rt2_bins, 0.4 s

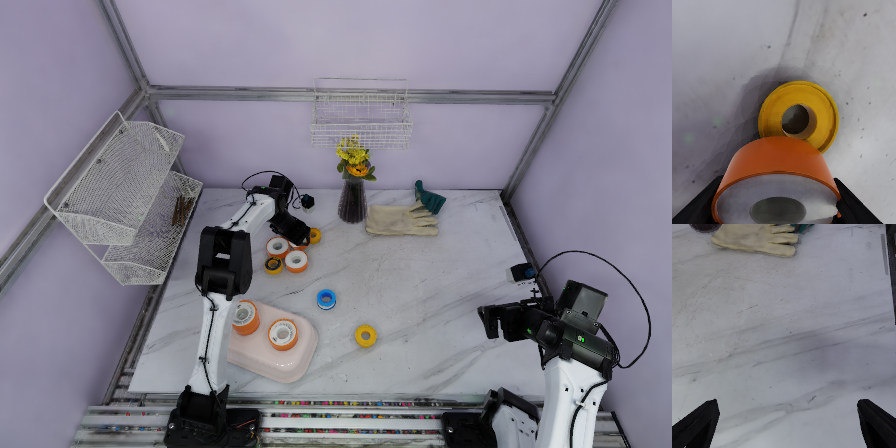R 207 -333 191, 69 12 -71, 17 -99 0, 95. L 523 158 33, 18 -32 -93, -63 -76 14, 67. Camera -139 36 880, 65 0 -76, 1 -100 0

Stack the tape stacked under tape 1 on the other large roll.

0 128 128 128 128 128 128 0 129 125 163 131 129 128 106
